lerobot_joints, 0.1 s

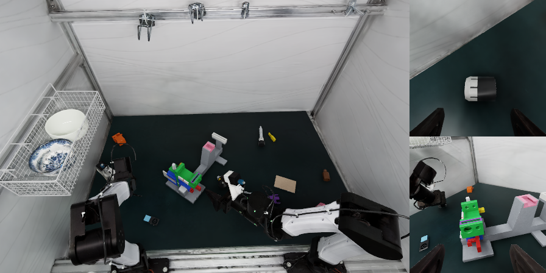R joints 62 84 25 53 17 10, 232 31 167, 70 71 -12, 69 -71 -14, 77. L joints 11 85 36 -5 -28 -32, 312 449 55, 41 57 -71, 80 -60 -2, 81. Camera -129 82 875, 64 -2 -77, -4 -100 -1
{"right_j1.pos": 61.8, "right_j2.pos": 84.5, "right_j3.pos": 25.1, "right_j4.pos": 52.7, "right_j5.pos": 16.7, "right_j6.pos": 10.4, "right_grip.pos": 86, "left_j1.pos": 10.8, "left_j2.pos": 85.1, "left_j3.pos": 36.4, "left_j4.pos": -5.2, "left_j5.pos": -28.2, "left_j6.pos": -32.1, "left_grip.pos": 91}

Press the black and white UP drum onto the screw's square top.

{"right_j1.pos": 61.8, "right_j2.pos": 84.5, "right_j3.pos": 25.1, "right_j4.pos": 52.7, "right_j5.pos": 16.7, "right_j6.pos": 10.4, "right_grip.pos": 88, "left_j1.pos": 10.9, "left_j2.pos": 88.1, "left_j3.pos": 33.6, "left_j4.pos": 6.7, "left_j5.pos": -31.5, "left_j6.pos": -29.5, "left_grip.pos": 91}
